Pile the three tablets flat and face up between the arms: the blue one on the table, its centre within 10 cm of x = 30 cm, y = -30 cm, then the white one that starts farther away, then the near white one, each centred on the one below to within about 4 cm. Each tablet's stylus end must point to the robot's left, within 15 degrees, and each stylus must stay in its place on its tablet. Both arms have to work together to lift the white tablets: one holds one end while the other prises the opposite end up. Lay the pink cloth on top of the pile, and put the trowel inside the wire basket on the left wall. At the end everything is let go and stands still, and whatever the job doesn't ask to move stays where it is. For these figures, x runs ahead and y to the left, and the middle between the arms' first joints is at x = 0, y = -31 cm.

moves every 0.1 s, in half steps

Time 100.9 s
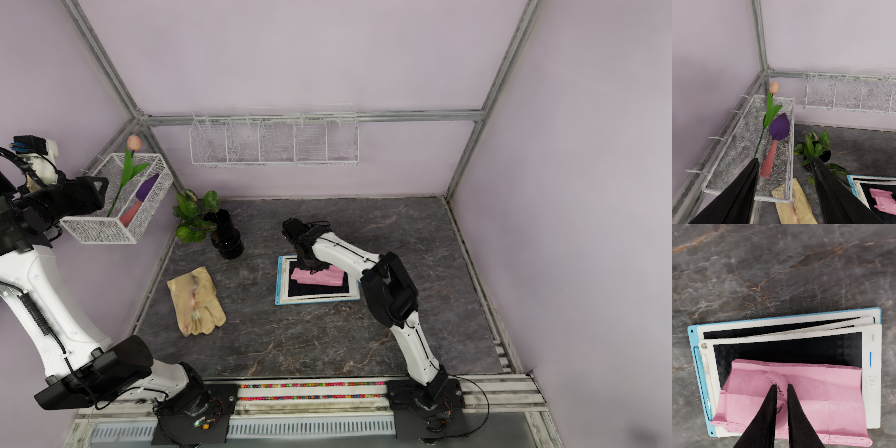C551 R482702371499594534600502497012 L366599359491538592599498511053

R500500500500500500490 L500500500
hold
hold
hold
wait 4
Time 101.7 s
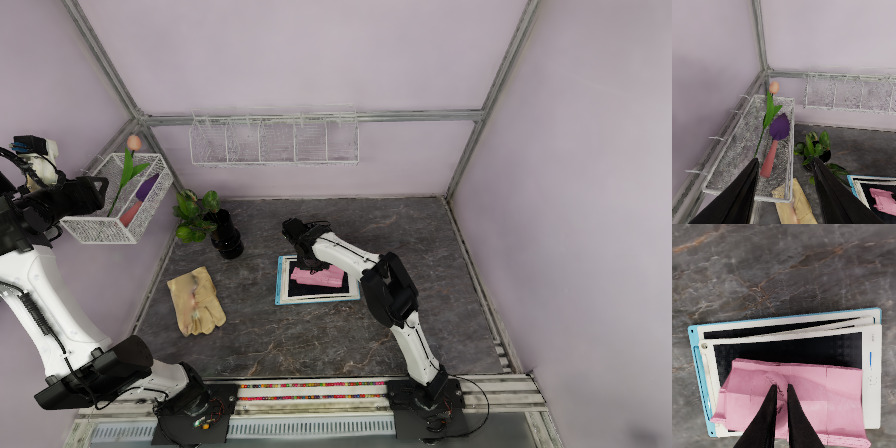C551 R482702371499594534600502498012 L366599359491538592599498511053

hold
hold
L502498499
L502496499
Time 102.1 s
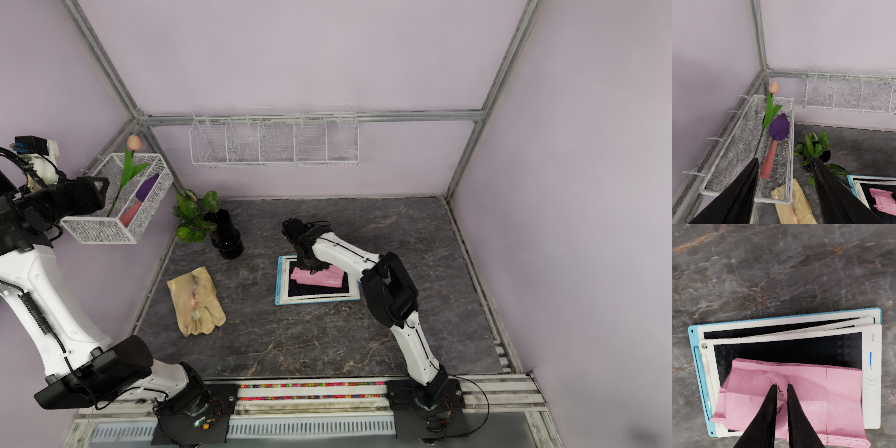C551 R482702371499594534600502498012 L366600360491538592599498510053

L503496497
R501494496 L503496497
R503488490499500496490 L501498497
R502476482496498495490
R503466473495498493490
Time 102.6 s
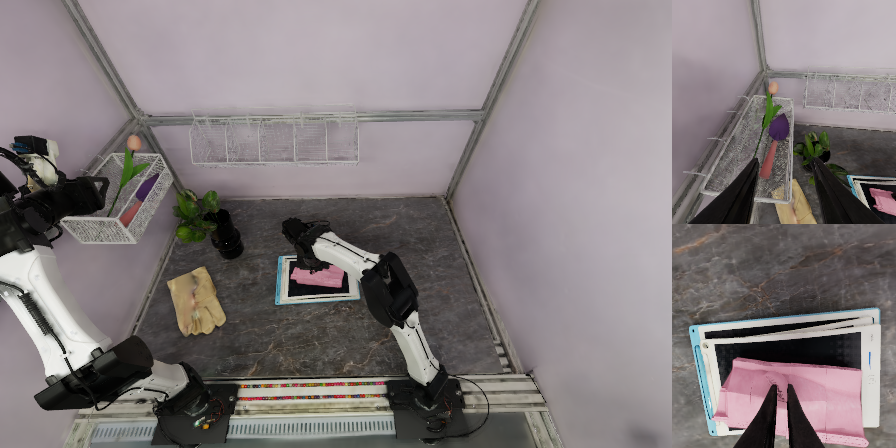C551 R482702371499594534600502498012 L366599360491537592599498510053

R502456465497498492490
R504450458498498494490
R507442455
R510430456506500498490
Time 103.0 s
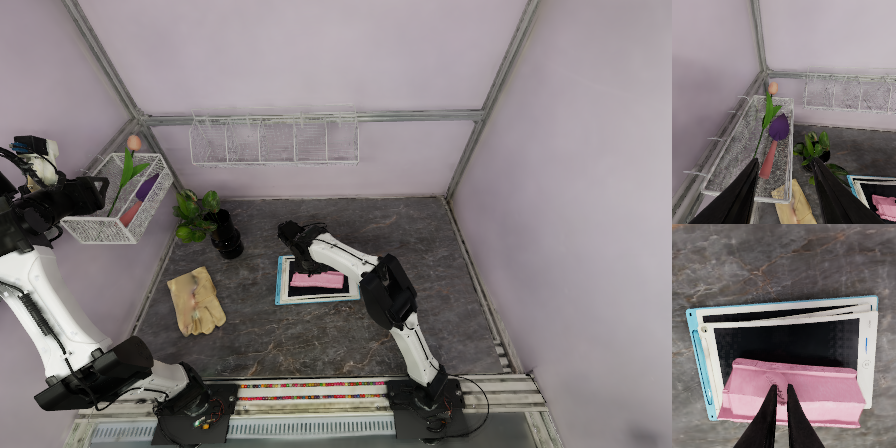C551 R482699366502595531600498500012 L366599359491537592599498510053

R511420455506502500490
R512422451509502501490
R516438456506502500490
R516456462
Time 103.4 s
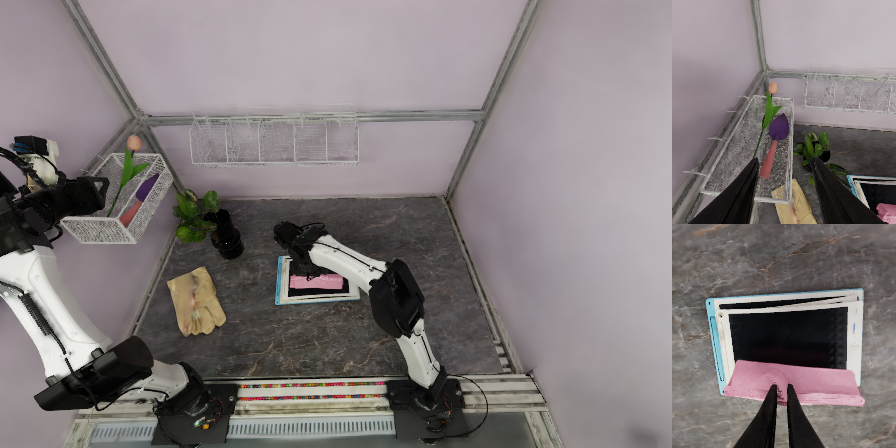C551 R481692360501595533600499500012 L366599359491537592599498510053

R517464470
R516468473
R516464473
R513462476
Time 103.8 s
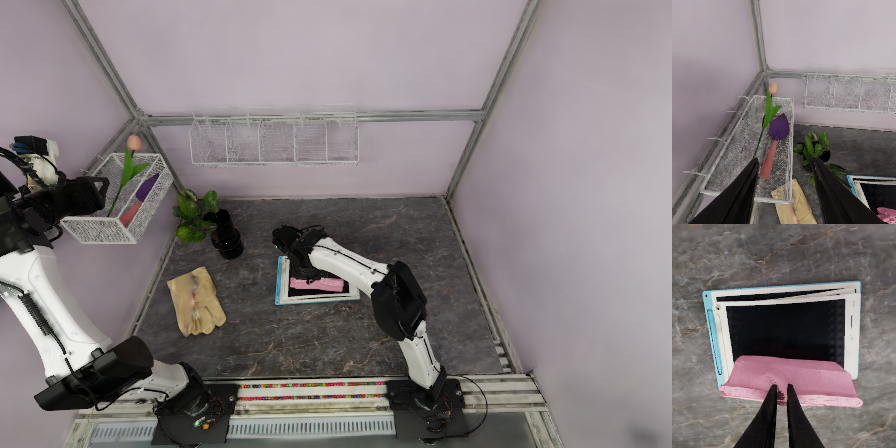C551 R482692357502595532600498500012 L366599359491537592599498510053

R512462481
R512466485
R513468489
R512468491
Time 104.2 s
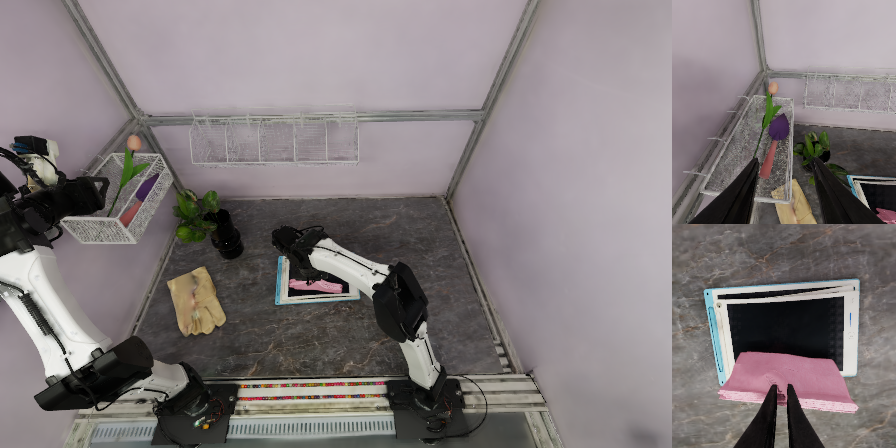C551 R482691356502595532600498500011 L366599359491537592599498510053

R512468491
R512468491
R510472492
R507482495
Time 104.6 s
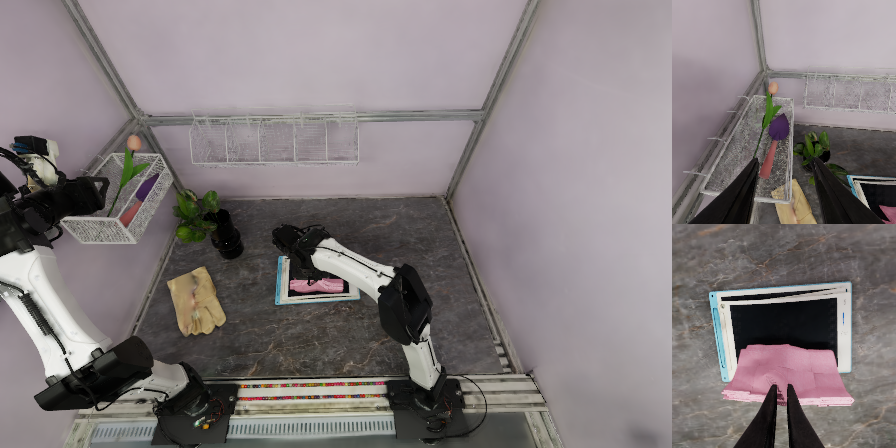C551 R483687355501594534600499499011 L366599359491537592599498510053

R503496497
R502506499
R500506500
R498506501
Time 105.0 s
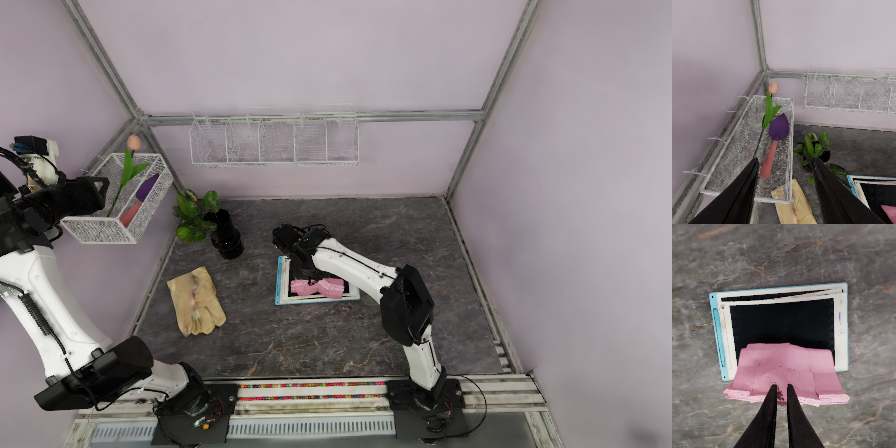C551 R484687355502594534600499499011 L366599359491537592599498510053

R498506501
R498506501
R498506501
R498504501
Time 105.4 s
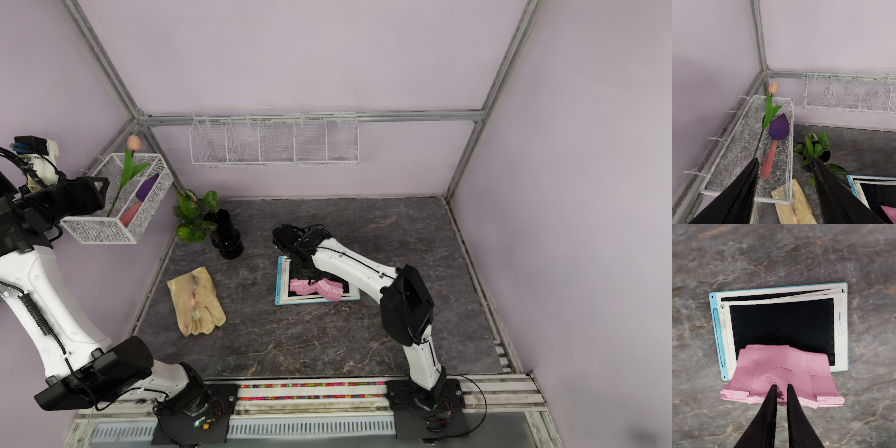C551 R484687355502594534600498499011 L366599359491537592599498510053

R498504501
R498504501
R499512498500498500490
R498522494500494500490
R500536489502490499490
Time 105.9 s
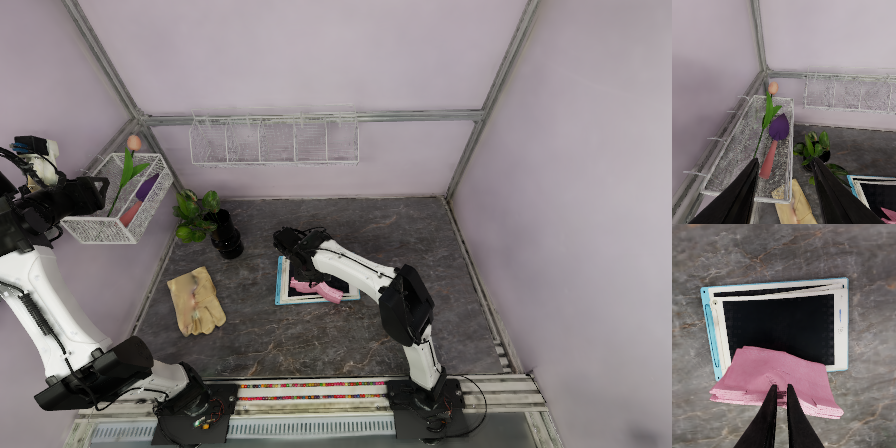C551 R485690353504594533600496500011 L366599359491537592599498510053

R496536489505486502490
R493530488508484505490
R488516490512484510490
R485496499513486512490
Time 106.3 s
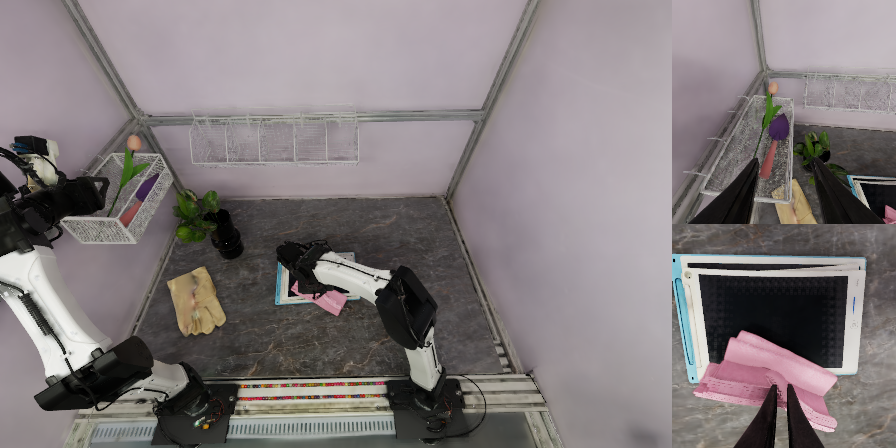C551 R486699350504594533600494505011 L366599359491537592599498510053

R485494499510488511490
R487502498507490508490
R489508493506490506490
R490506495504492505490
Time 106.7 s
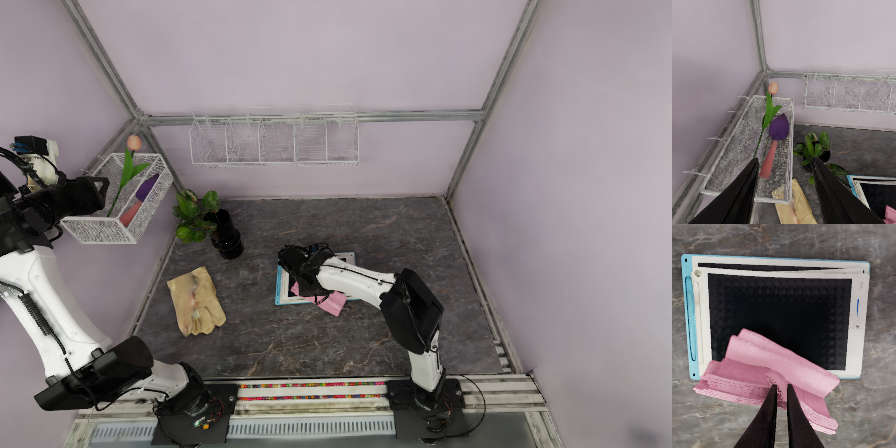C551 R486699349501593537600496508011 L366599359491537592599498510053

R489512493502492506490
R490516491499494504490
R491520486499494504490
R490524484497492503490
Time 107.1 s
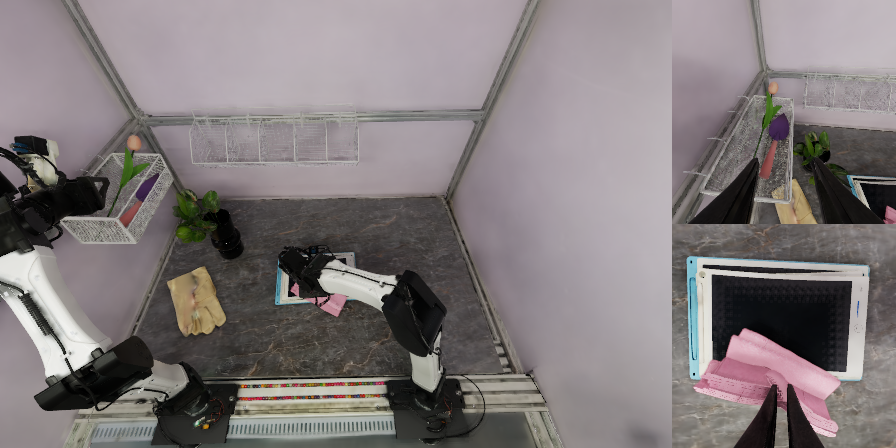C551 R486700349499592540599497509011 L366599359491537592599498510053

R492526484495494504490
R493526486492494503490
R493526486492494501490
R493526486490494502490
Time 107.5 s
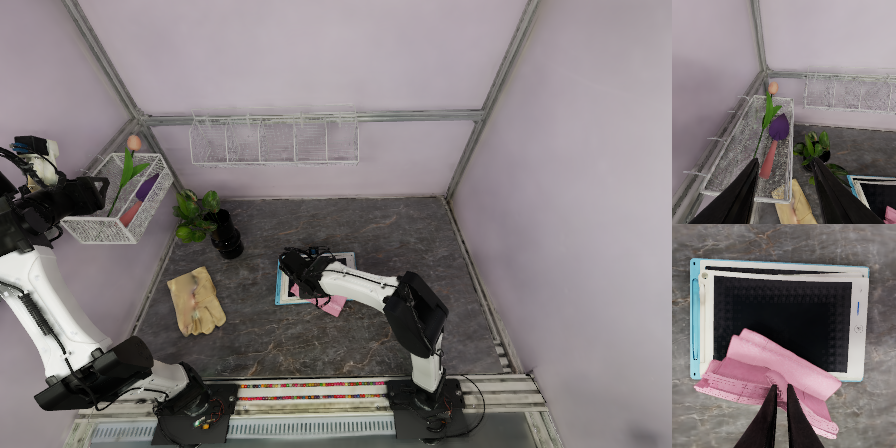C551 R486700348499591541599497510011 L366599359491537592599498510053

R493526486490494502490
R493526486490494502490
R493526486490494502490
R493524488492496501490
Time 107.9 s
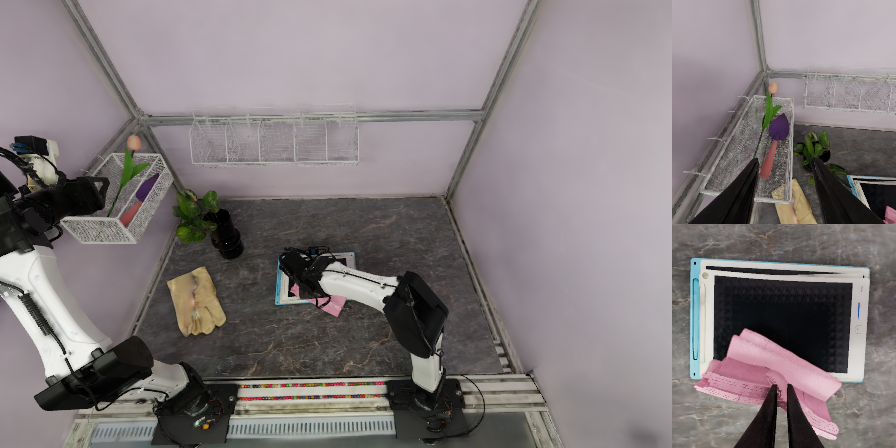C551 R486700349498591541599497510011 L366599359491537592599498510053

R495524487492496501490
R495524487492496501490
R495524487492496501490
R495524487492496501490
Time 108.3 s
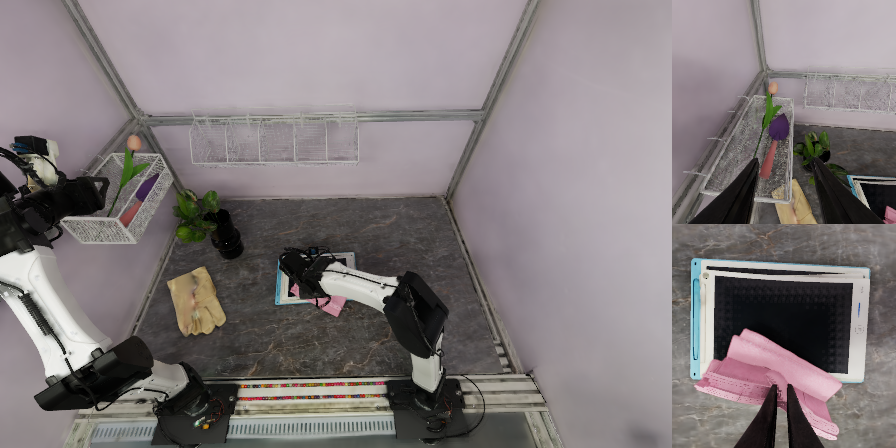C551 R486700349498591541599497510011 L366599359491537592599498510053

R495524485491496499490
R495524485491496499490
R495524487491496499490
R495524487489496500490
R495524487491496499490
R495524487491496499490
R495524487491496499490
R495524487491496499490
R495524487491496499490
R495522487491496499490
R495524487489496500490
R495524487489496500490
R495522487491496499490
R495524487491496499490
R497524486491496499490
R497516491491494499490
R499506496491492499490
R498496507491488499490
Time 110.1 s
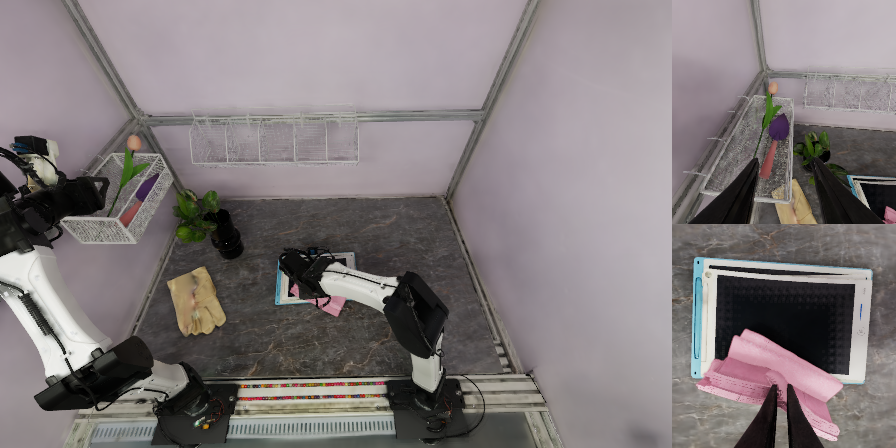C551 R485700349497591541599497513011 L366599359491537592599498510053

R500484517491486499490
R497480533492482501490
R499478545494482502490
R498478558499480503490
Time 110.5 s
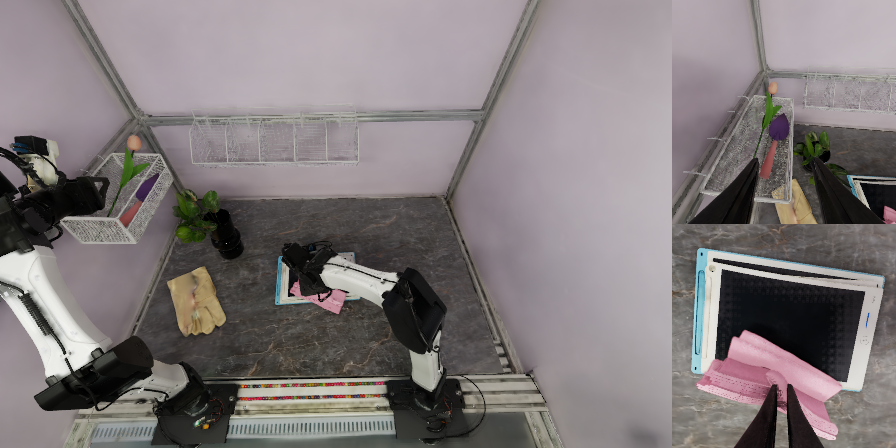C551 R485700352495594535598498521011 L366599359491537592599498510053

R495478563503480501490
R492478567503480503490
R490476567505480502490
R492472554506486504490
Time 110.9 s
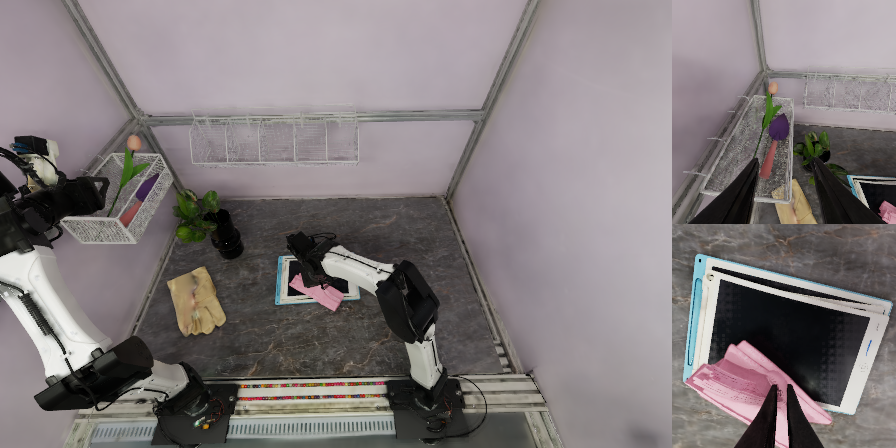C551 R485702359492595531596498529011 L366599359491537592599498510053

R493472551508488504490
R494472549508488504490
R496472553508490504490
R497470546508494504490
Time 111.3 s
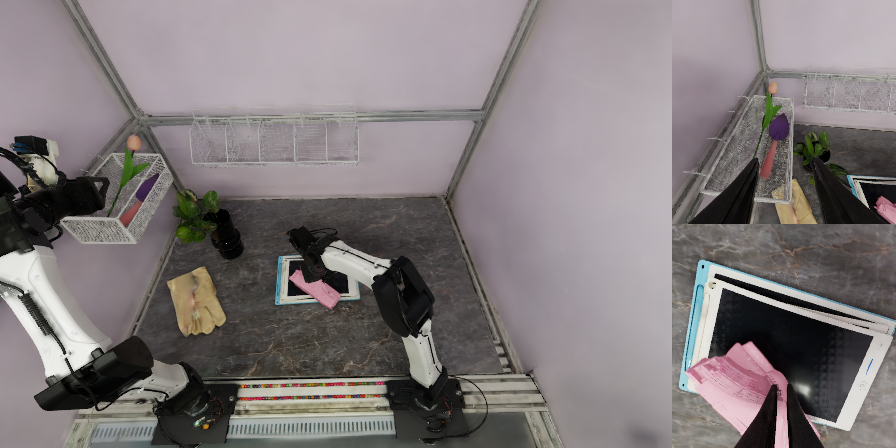C551 R485703363490595530594499535011 L366599359491537592599498510053

R499468543508494504490
R497466539510494503490
R498468541510494503490
R502472542508496504490
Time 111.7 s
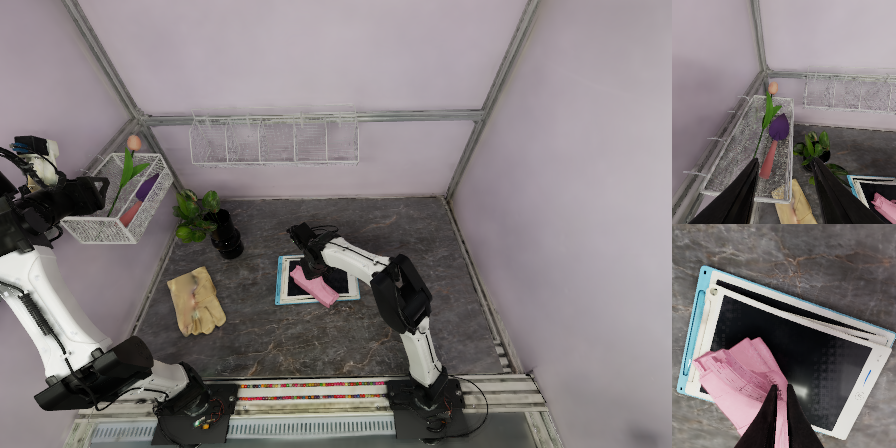C551 R484703366489595529592499538011 L366599359491537592599498510053

R503472544508496504490
R502470542508498504490
R500468536510498503490
R500466530510500503490
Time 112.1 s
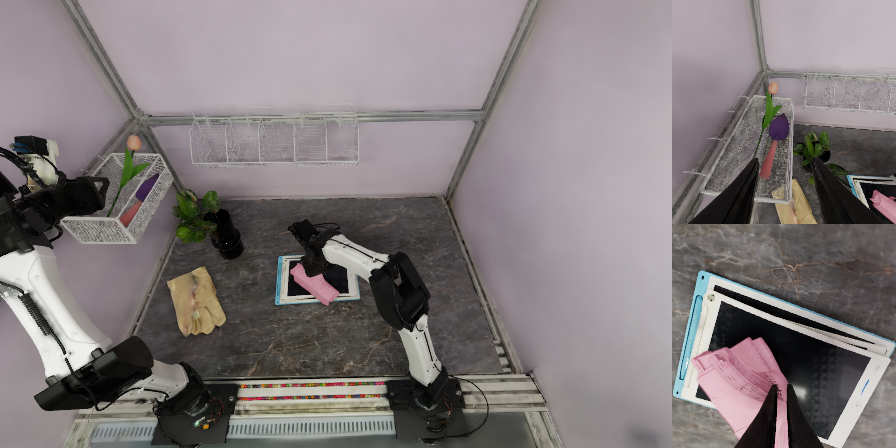C551 R484704368488595528592500540011 L366599359491537592599498510053

R501466525510500503490
R501466525510502503490
R501466525510502503490
R501466525510502503490
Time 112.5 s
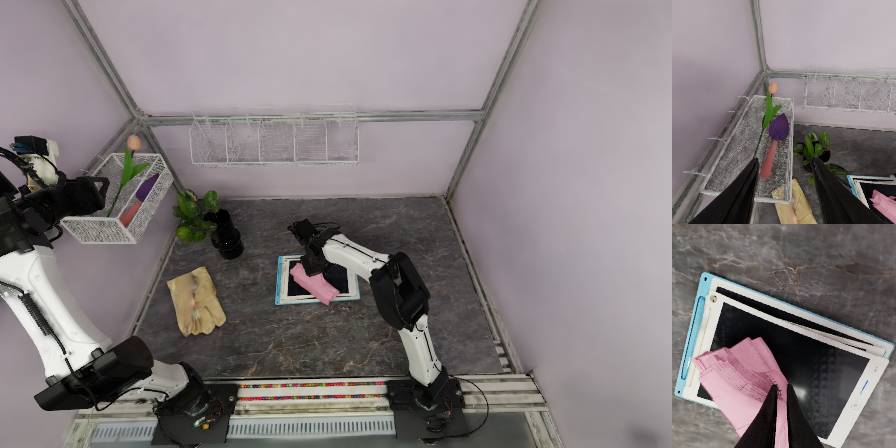C551 R484703369487595529591500541011 L366599359491537592599498510053

R502470523510502503490
R505480515506502500490
R505488509
R502488506
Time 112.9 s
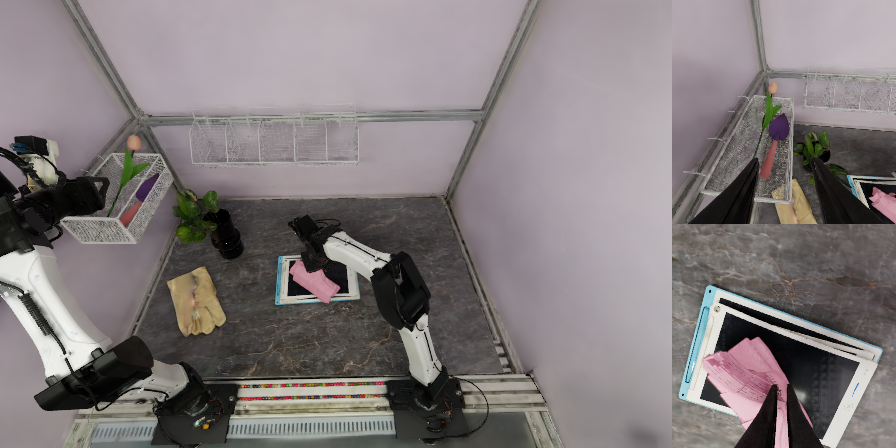C551 R484701371487594531592500540011 L366599359491537592599498510053

R501490504
R503494501
R502496499
R500496500
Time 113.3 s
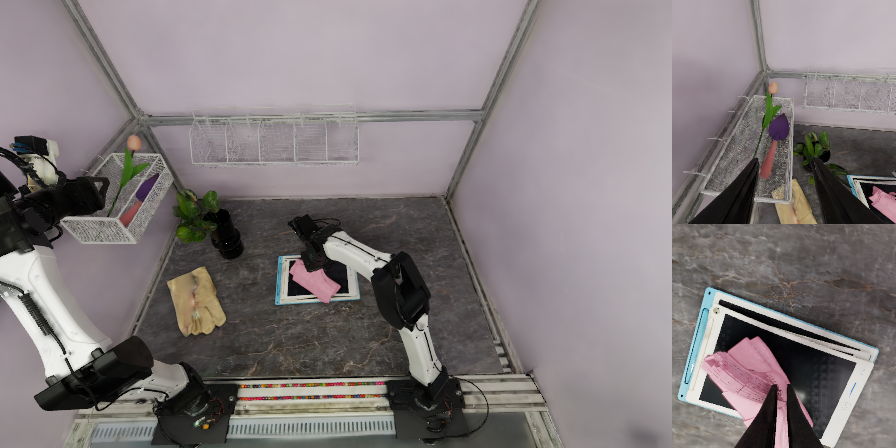C551 R484700372487594532592499540011 L366599359491537592599498510053

R500496500
R499496498
R500496500
R499496498
R499496498
R500496500
R500496500
hold
R501494502
R503492503
R505488507
R506482511
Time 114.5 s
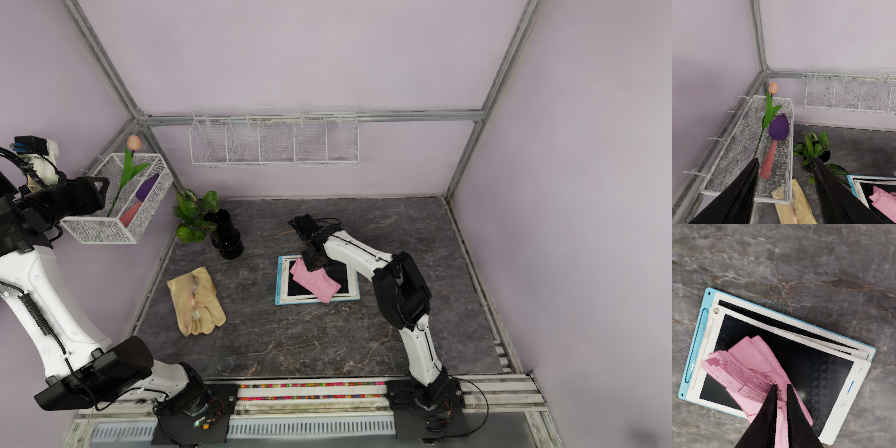C551 R485699372487594532592499540011 L366599359491537592599498510053

R505478515
R505478515
R503486509
R503496501
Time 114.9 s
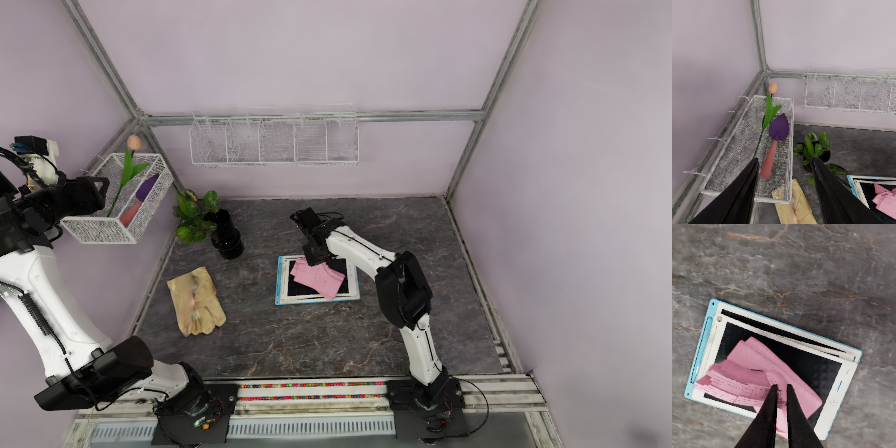C551 R486695374487593534592499539011 L366599359491537592599498510053

R499504498
R499506498
R497506499
R497506499
R497504499
R497504499
R497504499
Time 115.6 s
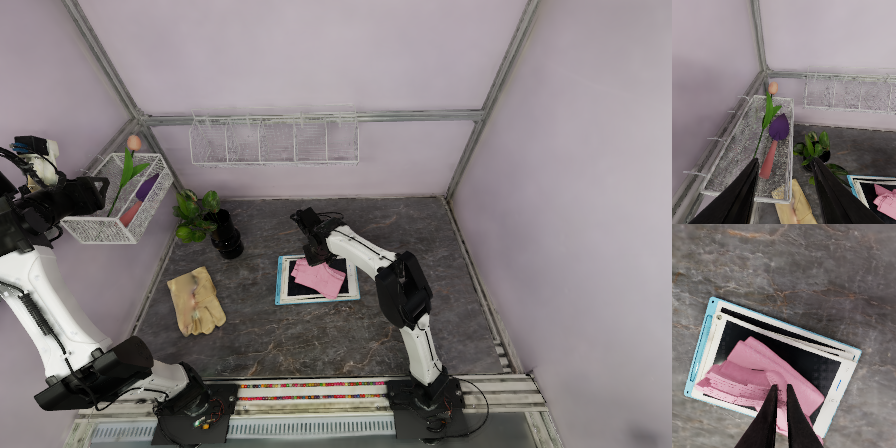C551 R486695374487594533592499540011 L366599359491537592599498510053

R498504501
R498506501
R498506501
R500506500
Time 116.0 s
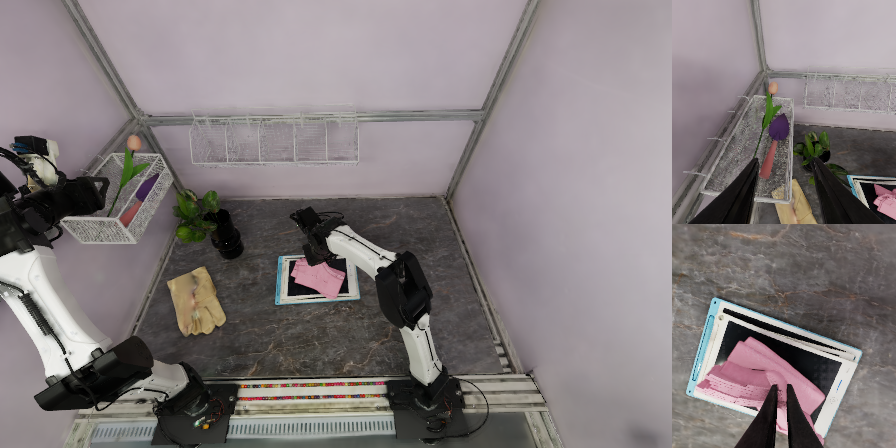C551 R486695374486594533592499540011 L366599359491537592599498510053

R500508500
R500508500
R493508498
R486508497
R474508492
R467510491
R461510486
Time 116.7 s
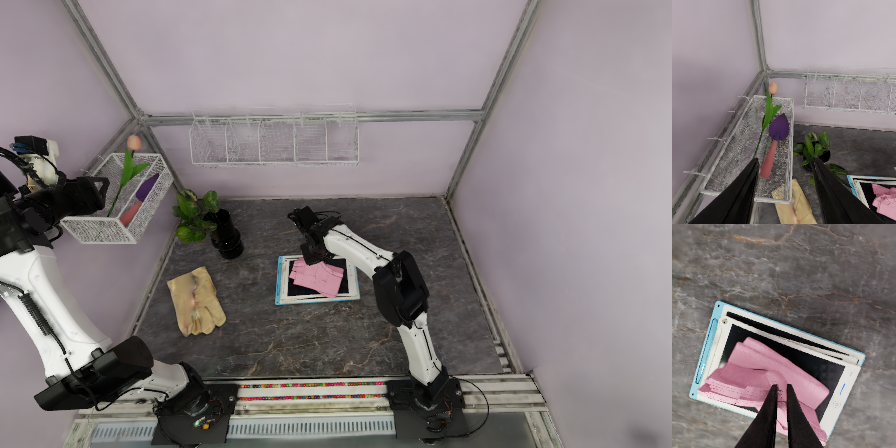C551 R483695375486593533591500541011 L366599359491537592599498510053

R460510485
R469510486
R484508491
R489508493499506498490
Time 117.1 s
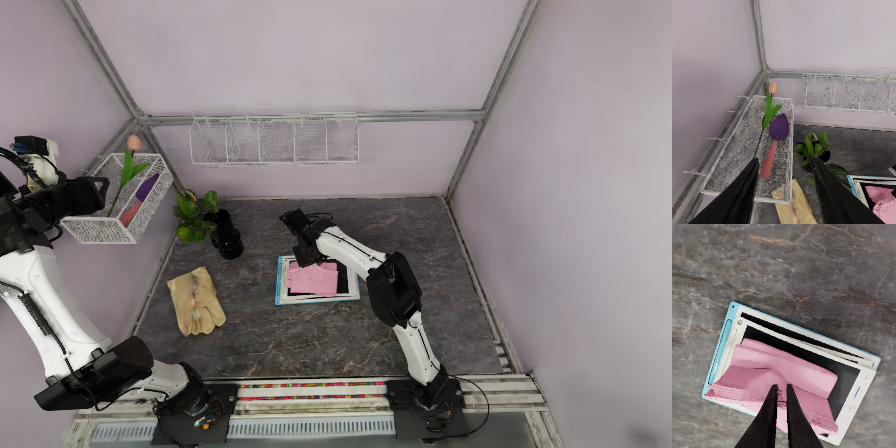C551 R478696373485594532591500541010 L366599359491537592599498510053

R487508494
R482508492
R480508490
R481508490
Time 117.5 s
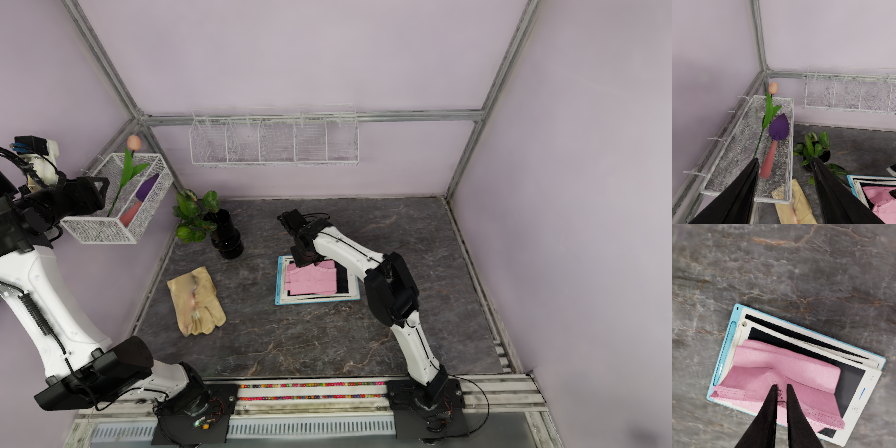C551 R476696373485594532591501541010 L366599359491537592599498510053

R488508491
R495508493
R498508494501504496490
R499508496
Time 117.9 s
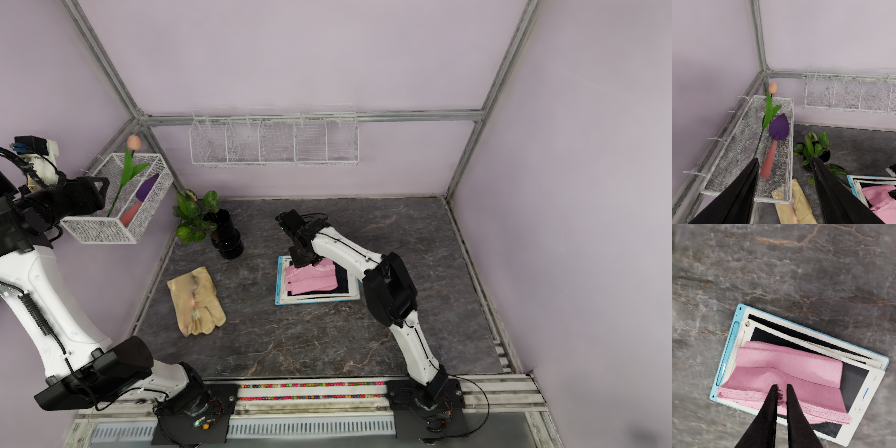C551 R475696372485594532591501540010 L366599359491537592599498510053

R499508496
R499508496
R499504498
hold
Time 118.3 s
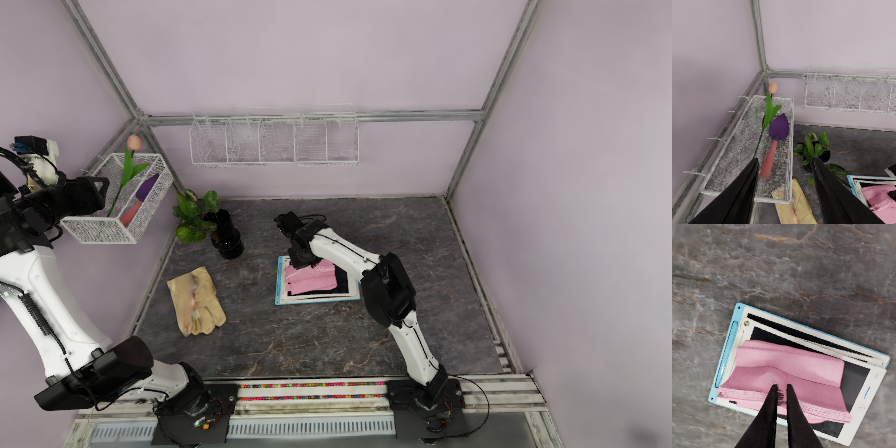C551 R475697372487594532592499539010 L366599359491537592599498510053

hold
hold
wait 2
R500500500500498500517
R500500500500498500517
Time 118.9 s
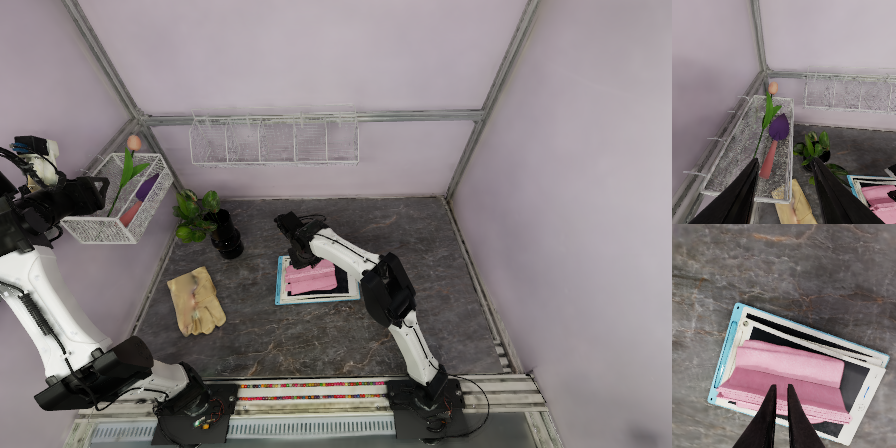C551 R475697372487594532592499539019 L366599359491537592599498510053

R500500500500498500514
hold
hold
hold
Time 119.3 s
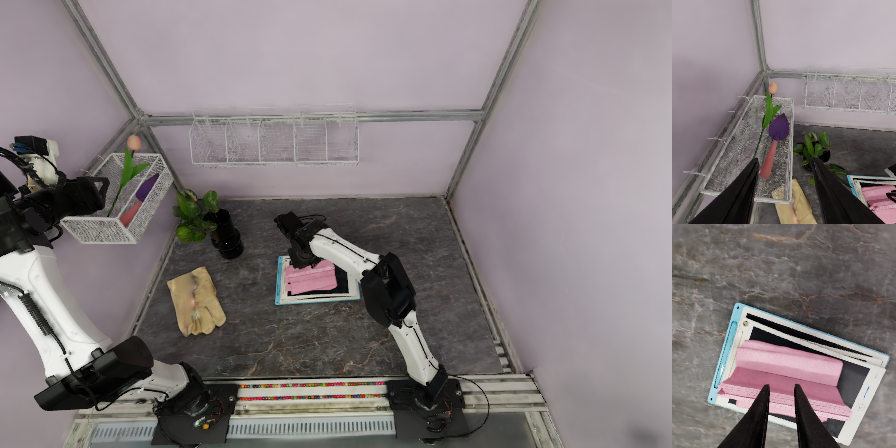C551 R475697372487594532592499539026 L366599359491537592599498510053

R500500500500500500519
R500500500500500500519
R500500500500500500510
hold
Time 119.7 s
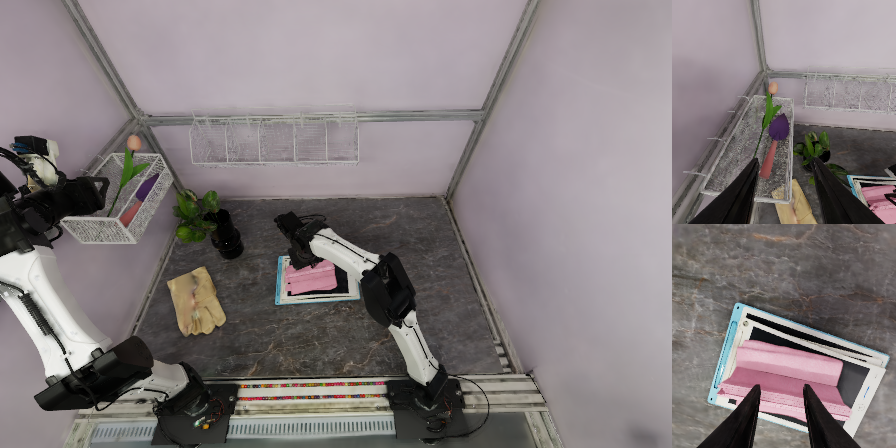C551 R475697372487594532592499539045 L366599359491537592599498510053

hold
hold
R500500500500500500511
R500500500500500500511
R500500500500500500506
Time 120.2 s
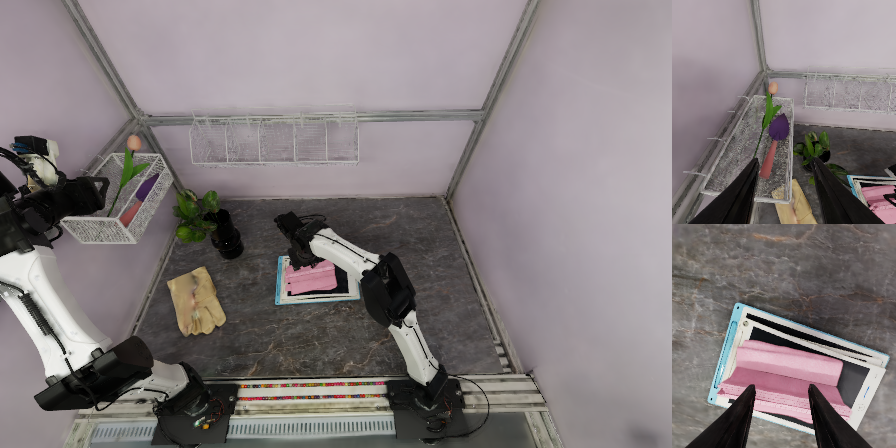C551 R475697372487594532592499539055 L366599359491537592599498510053

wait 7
R503510503497506499500
R506520506493512498500
R510536511485524495509
R518548515481534494509
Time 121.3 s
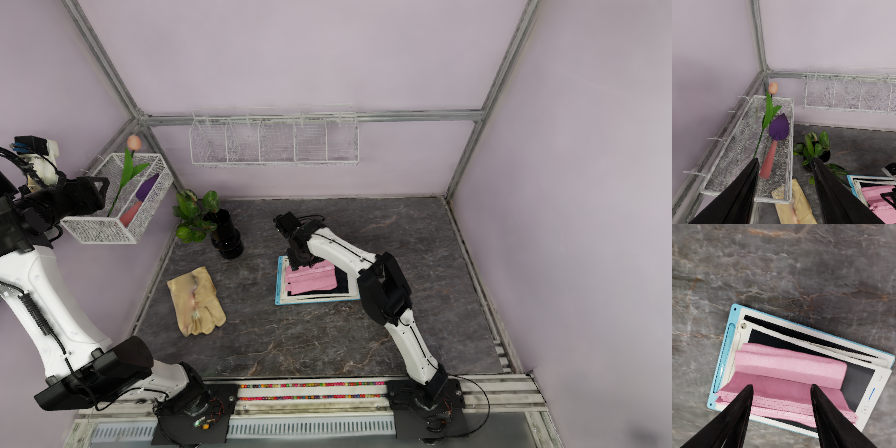C551 R474699373489595530593499536062 L366599359491537592599498510053

R520556510481534494508
R527556503483530493500
R523538500485522495500
R517530500490514497500
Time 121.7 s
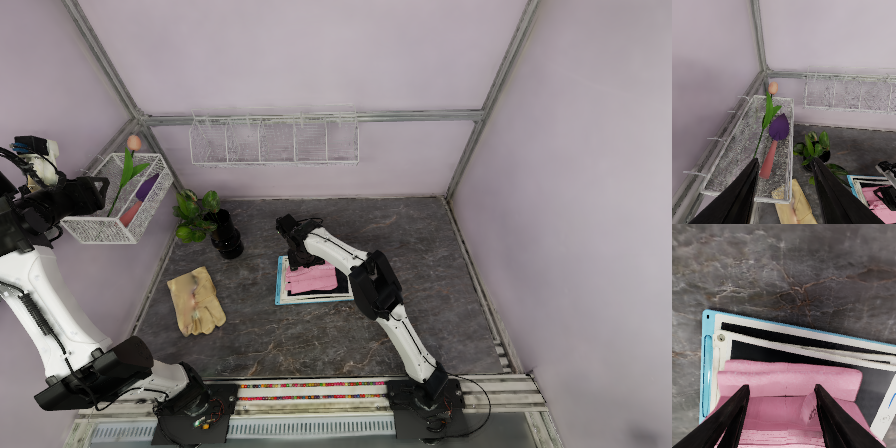C551 R475706375494596526597499525067 L366599359491537592599498510053

R514528497493510498500
R513532495495508498500
R515538495495506498500
R514534493493506498483
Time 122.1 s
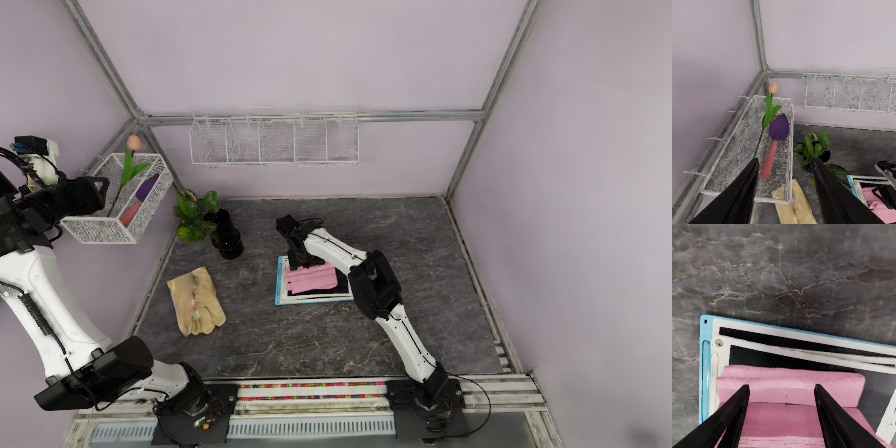C551 R474707376494596527597500523064 L366599359491537592599498510053

R516530490492506496483
R519526487490506495490
R519526487490504495500
R519526487492504495500
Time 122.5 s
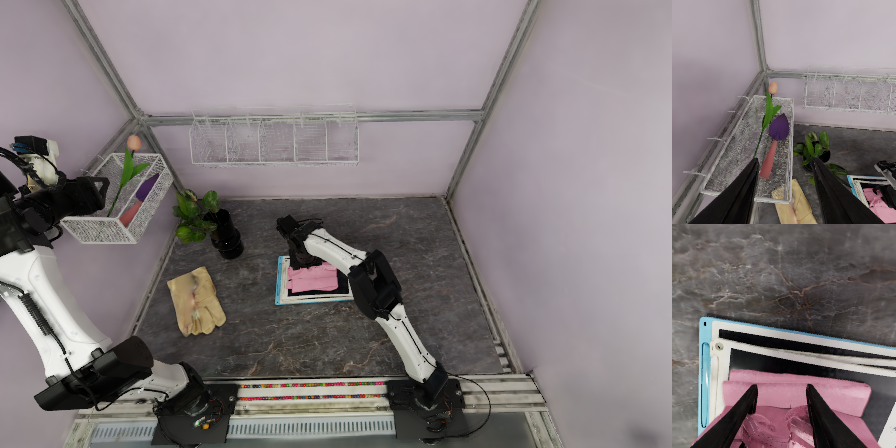C551 R474708376494596527597500523051 L366599359491537592599498510053

R519526487492504495500
R517522489492504496483
R514516493494504496483
R511510494495502498491
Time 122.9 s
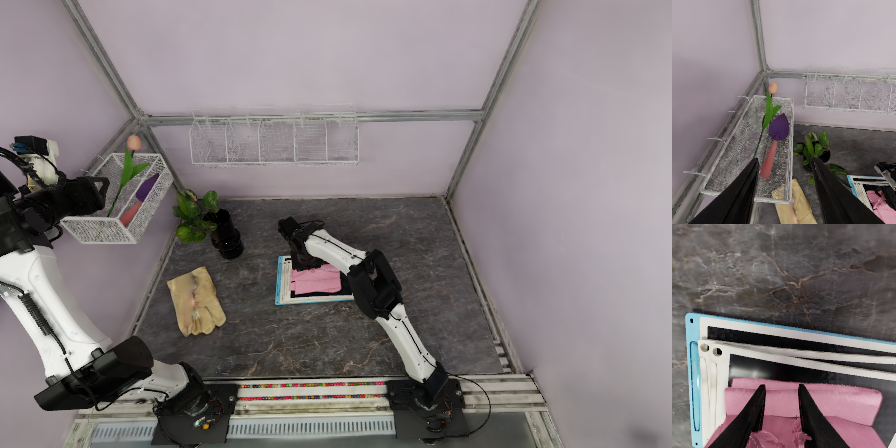C551 R476710375495597525598500521034 L366599359491537592599498510053

R509506495
R507506495
R505506496
R505504496497500497483
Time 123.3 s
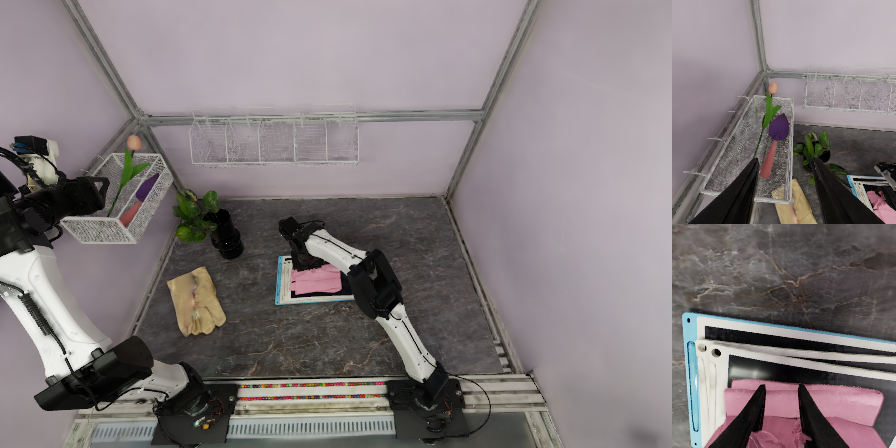C551 R476710375494597525598500521031 L366599359491537592599498510053

R505504496499500496483
R504506494497500497489
R502506495499498496494
R501504496499498498494
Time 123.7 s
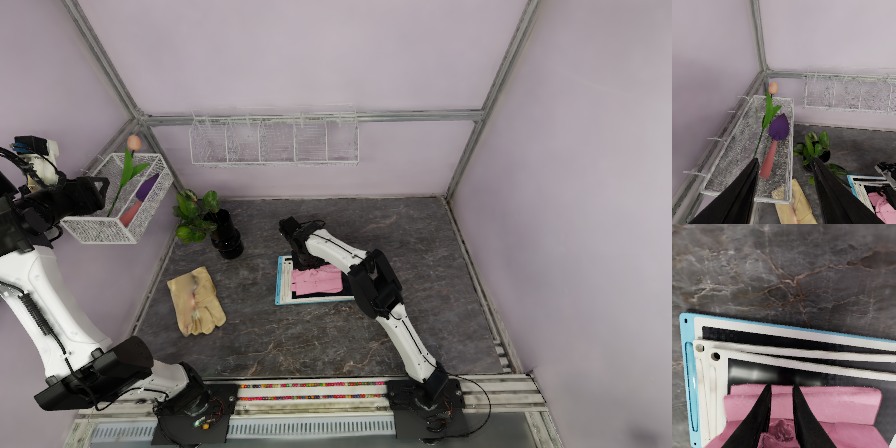C551 R476710375495597524598500520022 L366599359491537592599498510053

R501504496499498498495
R501494496499498498478
R501484497
R501484497
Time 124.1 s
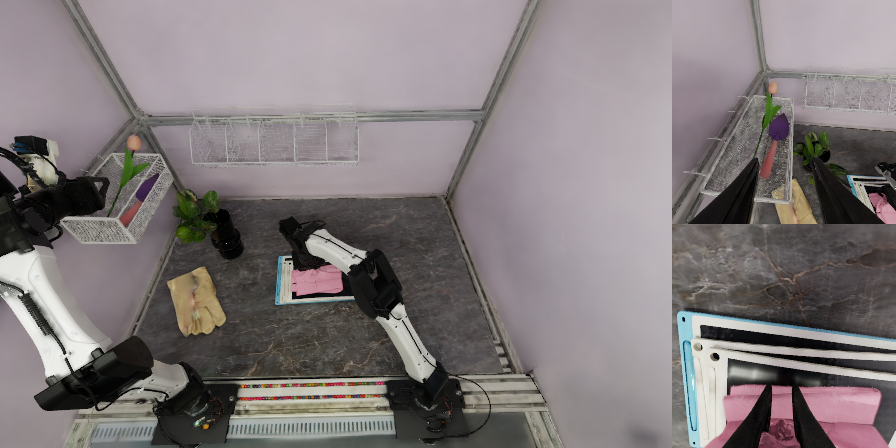C551 R477710374496597523598499520022 L366599359491537592599498510053

R500484500
R495484504
R492484507
R491484510
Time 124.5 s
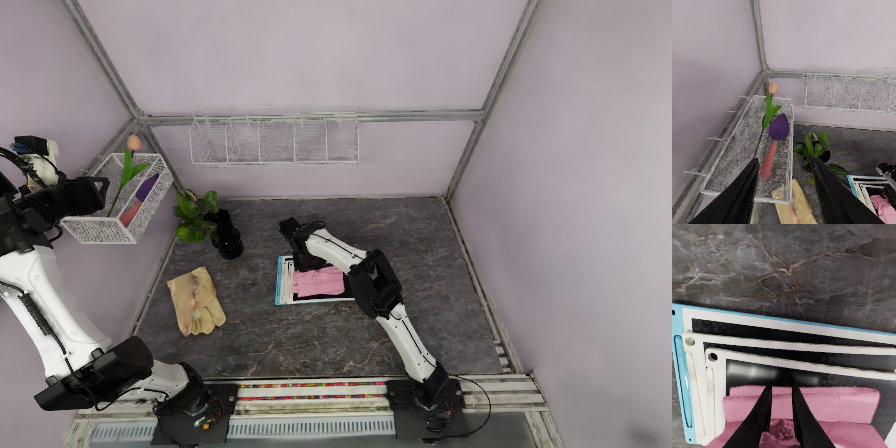C551 R478710373498598522598498520021 L366599359491537592599498510053

R489484510506500504490
R489484510506500504490
R491484510506500504490
R491484512506500504490
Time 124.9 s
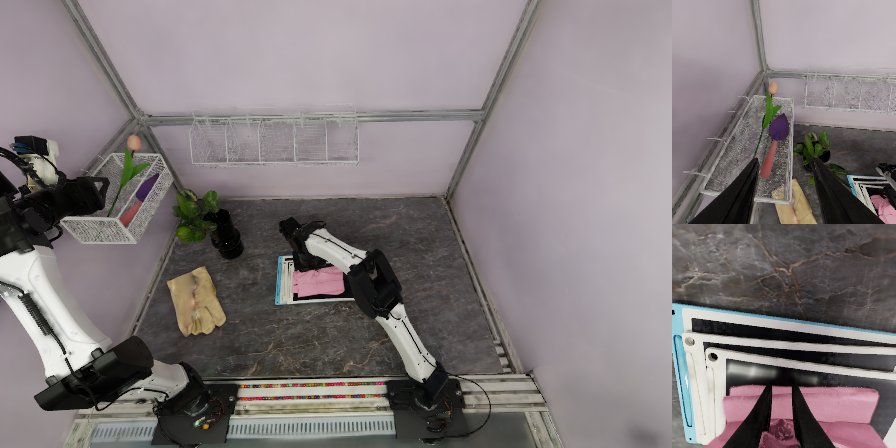C551 R478710373498598521598498520021 L366599359491537592599498510053

R491486512506500504490
R491486512506500504490
R493490509506500504490
R495492508
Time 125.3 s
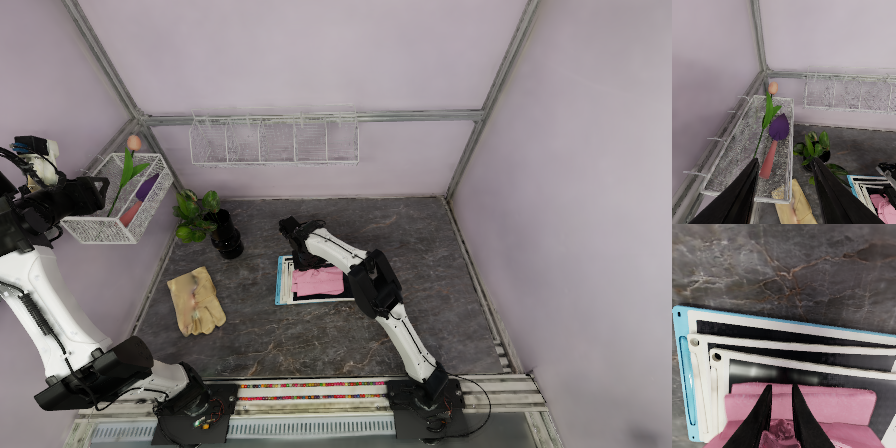C551 R478709374498598522598498520021 L366599359491537592599498510053

R496492506
R498492505
R497494503
R498494501
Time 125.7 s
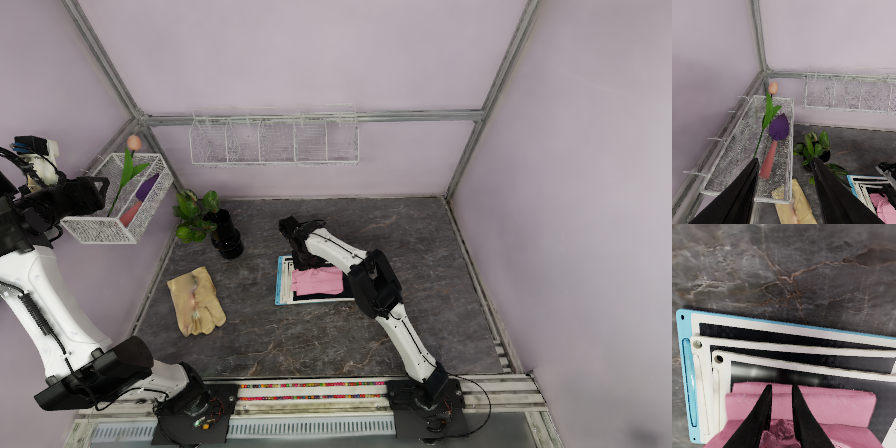C551 R477709374497597523598498520021 L366599359491537592599498510053

R500494500
R500496500
R502496499
R501496497
